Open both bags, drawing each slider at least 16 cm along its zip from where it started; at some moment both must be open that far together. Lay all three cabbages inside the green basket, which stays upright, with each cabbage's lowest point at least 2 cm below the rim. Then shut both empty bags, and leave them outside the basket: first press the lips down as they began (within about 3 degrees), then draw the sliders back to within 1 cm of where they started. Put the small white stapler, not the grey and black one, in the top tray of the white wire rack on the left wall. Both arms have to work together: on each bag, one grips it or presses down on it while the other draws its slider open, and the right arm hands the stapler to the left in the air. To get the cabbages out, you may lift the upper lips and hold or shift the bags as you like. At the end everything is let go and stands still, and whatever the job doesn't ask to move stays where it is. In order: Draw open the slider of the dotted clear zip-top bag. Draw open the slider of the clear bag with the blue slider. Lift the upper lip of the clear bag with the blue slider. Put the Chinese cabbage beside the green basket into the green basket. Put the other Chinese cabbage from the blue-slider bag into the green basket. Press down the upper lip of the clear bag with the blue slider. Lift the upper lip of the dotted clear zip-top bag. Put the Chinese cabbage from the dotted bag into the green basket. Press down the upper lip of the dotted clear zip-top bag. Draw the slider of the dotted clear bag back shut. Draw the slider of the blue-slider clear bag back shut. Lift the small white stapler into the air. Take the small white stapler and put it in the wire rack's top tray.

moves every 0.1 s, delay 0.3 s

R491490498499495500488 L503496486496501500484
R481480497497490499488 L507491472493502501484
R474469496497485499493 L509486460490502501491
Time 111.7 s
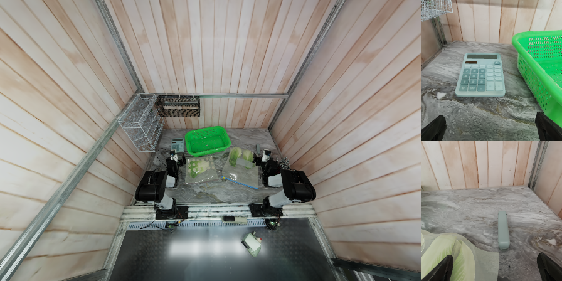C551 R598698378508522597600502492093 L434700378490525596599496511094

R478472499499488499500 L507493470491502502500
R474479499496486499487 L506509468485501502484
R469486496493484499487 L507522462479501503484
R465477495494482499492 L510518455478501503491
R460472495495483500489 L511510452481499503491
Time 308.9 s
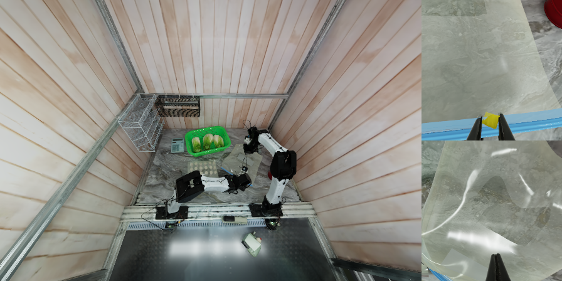C551 R569700378483599504599517502000 L557712330550575542578482440015

R505504508503501499500 L481508515501495505500
R505504508503501499500 L481508515501495506500
R505504508503501499500 L481508515501495506500
R505504508503501499500 L481508515501495506500
R505504508503501499500 L481508514501495506500
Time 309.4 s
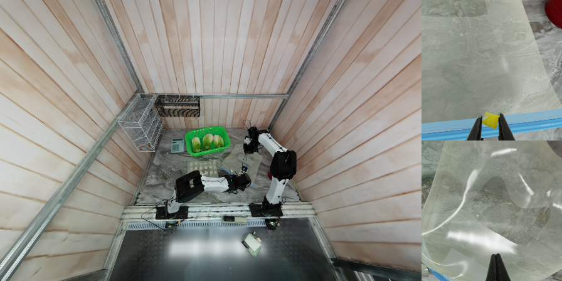C551 R569700378483599504599517502000 L557712330551575543578481440015

R505504508503501499500 L481508514501495506500
R505504508503501499500 L481508514501495506500
R505504508503501499500 L481508514501495506500
R505504508503501499500 L481508515501495506500
R505504508503501499500 L481508514501495506500
R505504508503501499500 L500500500500500500500
R505504508503501499500
R505504508503501499500
R505504508503501499500
R505504508503501499500 L499500501500500500514
R505504508503501499500 L499500501500500500507
R505504508503501499500
R505504508503501499500 L504495500
R505504508503501499500 L504495499
R505504508503501499500 L504495499
R505504508503501499500 L504495500
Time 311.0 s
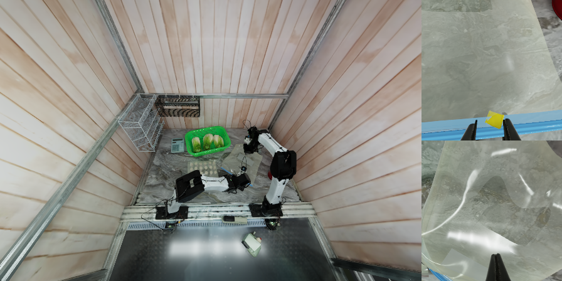C551 R569700378483599504599517502000 L556714330548576543579483441023

R505504508503501499500 L503495499501501499500
R505504508503501499500 L502495497501502501500
R505504508503501499500 L502495497502503503500
R505504508503501499500 L501496496502503504500
R505504508503501499500 L501495496501503504495
R505504508503501499500 L501495497501502503495
R505504508503501499500 L502495498501501502494
R505504508503501499500 L502495498501501501494
R505504508503501499500 L502495498501501501494
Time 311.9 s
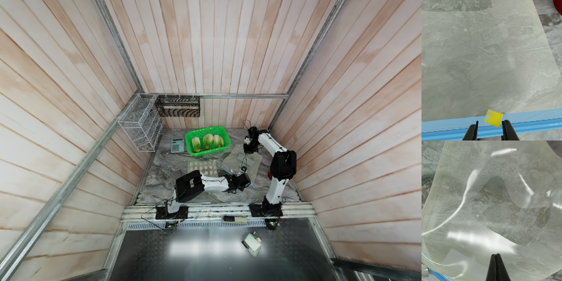C551 R569700378483599504599517502000 L555714330547577542578486439019

R505504508503501499500 L502495498501501501494
R505504508503501499500 L502495499501501501495
R505504508503501499500 L502495499501500500495
R505504508503501499500 L502495499501500500507
R505504508503501499500 L502496499
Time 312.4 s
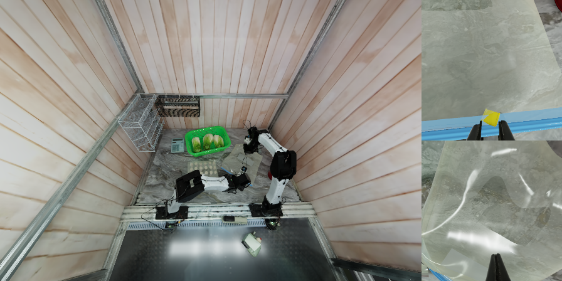C551 R569700378483599504599517502000 L555714330546578542578487439015

R505504508503501499500 L503496499
R505504508503501499500 L503496499
R505504508503501499500 L504496499
R505504508503501499500 L504496499
R505504508503501499500 L504496499
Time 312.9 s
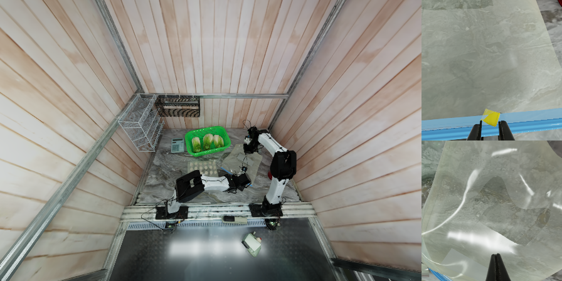C551 R569700378483598504599517502000 L555714330545578543578489439015

R505504508503501499500 L504496500
R505504508503501499500 L503496500
R506504508503501499500 L503496500
R506504508503501499500 L503497501
R506504508503501499500 L503497501
R506504508503501499500 L503497500
R506504508503501499500 L499498504
R506504508503501499500 L494500508
R506504508503501499500 L487502513
R506504508503501499500 L480504517
R506504508503501499500 L473505522
R505504508503501499500 L469505525
R506504508503501499500 L475504520
R506504508503501499500 L477504518
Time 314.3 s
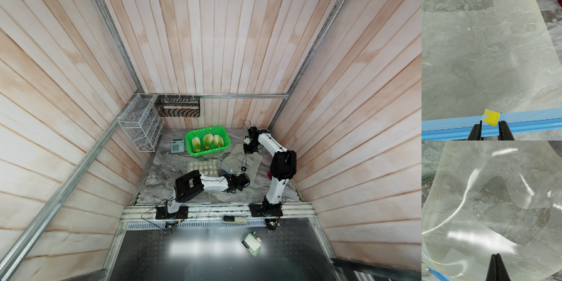C551 R569700378483598503598517502000 L553714331546578543578488438015

R506504508503501499500 L479503516
R506504508503501499500 L479503516
R506504508503501499500 L481503515
R506504508503501499500 L484502513
R506504508503501499500 L485502512
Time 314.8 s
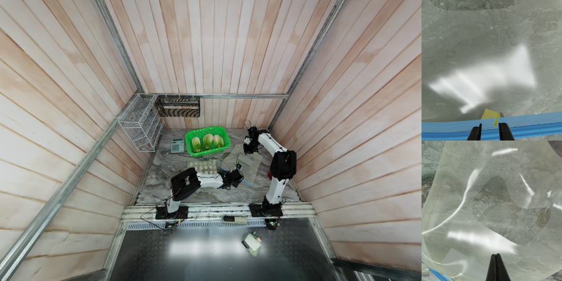C551 R569700378483598503598517502000 L546715337546578542577488438015

R506503508503501499500 L485502512
R505504508503501499500 L484502512
R506504508503501499500 L484502512
R506504508503501499500 L485501511
R506504508503501499500 L488501509
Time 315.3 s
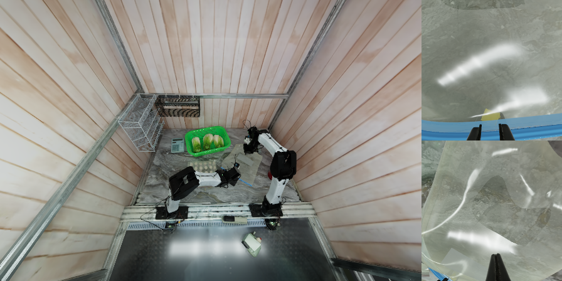C551 R569700378483598503598517502000 L543716339546578542577488438015

R506504508503501499500 L490500508
R506504508503501499500 L491500507
R505504508503501499500 L491500507
R505504508503501499500 L491500507
R506504508503501499500 L491500507
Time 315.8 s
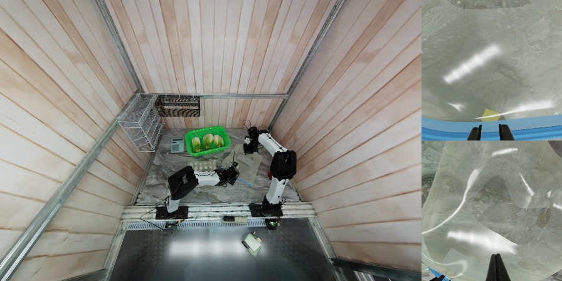C551 R569700378483598503598517502000 L541716340546578542577488438015

R506504508503501499500 L493500506
R506503508503501499500 L496499503
R506504508503501499500 L499499501
R505504508503501499500
R506504508503501499500
R506504508503501499500
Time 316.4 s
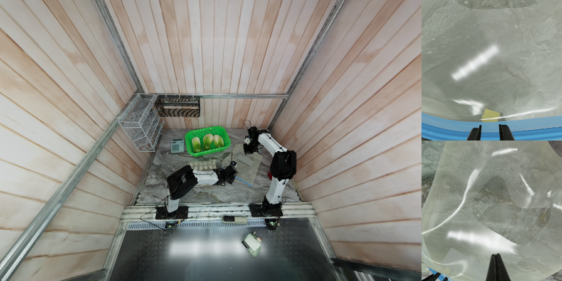C551 R569700378483598503598517502000 L539717342546578542577488438015

R506504508503501499500
R506504508503501499500 L494500504501500502500
R505504508503501499500 L489500508503500504500
R506504508503501499500 L483502513504500509500
R506504508503501499500 L478503517504500513500
R505503508503501499500 L475503519502501517500
R505503508503501499500 L473504520500501520500
R506504508503501499500 L474504520497500521500
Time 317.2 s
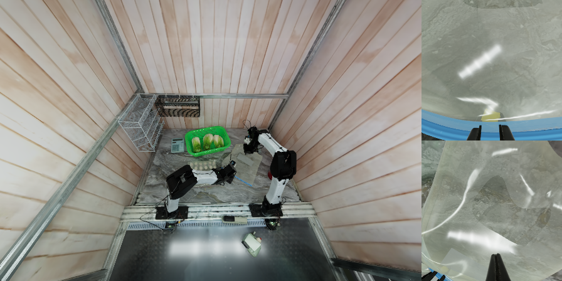C551 R569700378483598503598517502000 L537717344545579542578489438015

R506504507503501498500 L476506518494500521500
R506506505 L481509513495500518500
R507506503 L483510509494500516500
R508506501 L484511507493500515500
R508506500 L483512506492500515500
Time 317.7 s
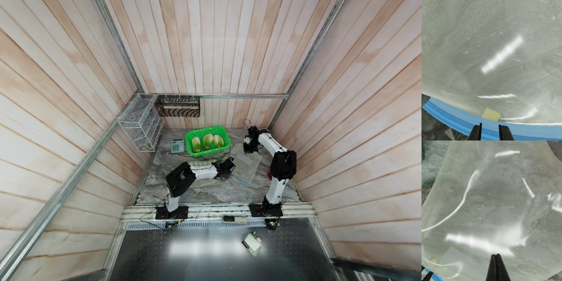C551 R569699380482598506598518503000 L530716350532586539578500437015

R508506499 L484513505493500514500
R508506498499501497500 L483513505493501513500
R508506498499501497500 L483514504493501512500
R508506498498501497500 L482514504493501512500
R508506497498501497500 L484514503494501512500
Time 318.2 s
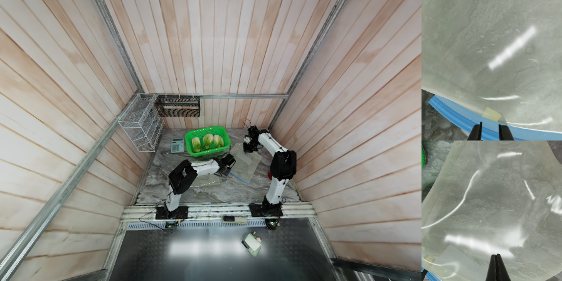C551 R569699381482598508598518503000 L527716353524591533578502438015

R508506497498501497500 L486514500495501511500
R508506497498501497500 L488513499496501510500
R508506497498501497500 L489513498497501509500
R508506497498501497500 L489513498497501509500
R508506497498501497500 L489513498497501509500
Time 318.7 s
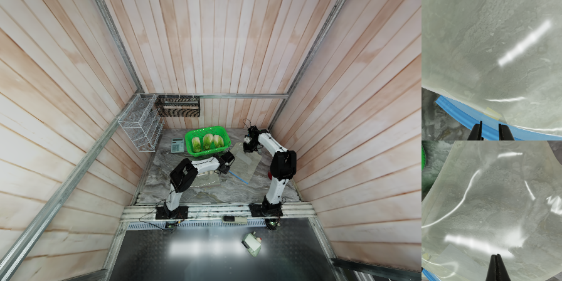C551 R568699381482598508598518503000 L525716355521593530578502438015

R508506497498501497500 L489513498497501509500
R508506497498501497500 L490512498498501508500
R508505497499501497500 L490509497498501507500
R508504498 L491506497499500506500
R507502500 L492505497499500505500
R507502500 L492505497499500505500
